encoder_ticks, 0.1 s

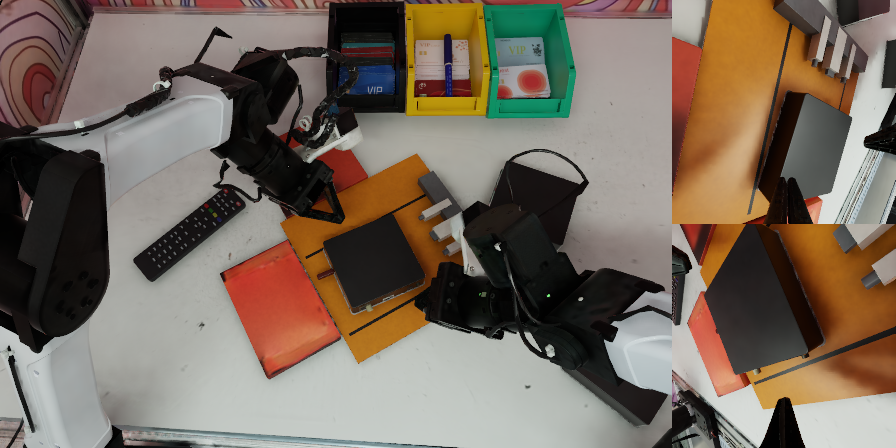R joints 40 77 32 -11 -16 53, 209 -68 57, 25 57 -78, -7 -80 -60, 0. L joints -24 120 86 -53 40 14, 323 45 64, -22 -61 -77, -54 -57 61, 0. Camera 18 3 696, 42 6 -91, 2 -100 -5
2504,2930,2415,1921,1868,2655,0,1771,3412,3023,1447,2506,2210,0

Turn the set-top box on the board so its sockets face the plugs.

2507,2988,2383,2024,1871,2654,0,1776,3452,3004,1500,2504,2216,0
